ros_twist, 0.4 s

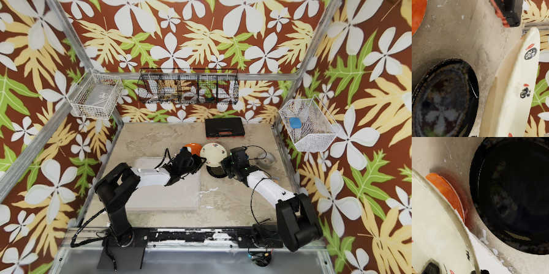R 329 -146 120, 56 41 -72, -59 -41 -70, 3. L 359 -49 113, 59 -66 -47, 18 -46 87, 5. Camera -114 -62 906, 63 1 -78, 1 -100 0

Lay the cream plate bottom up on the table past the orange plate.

right_twist: {linear: {x: 0.001, y: 0.000, z: 0.000}, angular: {x: 0.00, y: 0.00, z: 0.00}}
right_gripper: {position: 0.000}
left_twist: {linear: {x: 0.000, y: 0.001, z: 0.001}, angular: {x: 0.00, y: 0.00, z: 0.01}}
left_gripper: {position: 0.000}
